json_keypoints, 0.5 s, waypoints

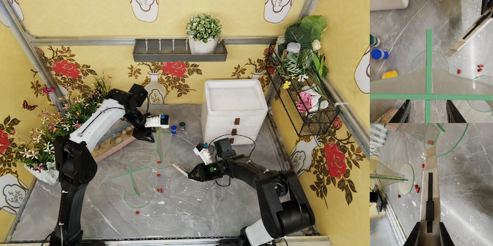R 260 -117 85, 11 75 -65, 39 -63 -66, 25. L 402 48 171, -1 -42 -91, -100 6 -2, 43. Camera -138 -71 894, 64 -2 -76, -2 -100 1
{"right": {"points": [247.3, -206.7, 163.5, 251.2, -102.5, 100.0, 268.8, -130.8, 70.4]}, "left": {"points": [403.2, 97.4, 280.0, 370.3, 49.3, 170.4, 433.6, 45.7, 171.3]}}

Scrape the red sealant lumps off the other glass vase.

{"right": {"points": [247.4, -206.7, 163.5, 256.0, -110.3, 91.9, 263.9, -122.9, 78.6]}, "left": {"points": [406.6, 93.0, 266.3, 369.3, 47.3, 157.2, 432.8, 43.1, 155.7]}}
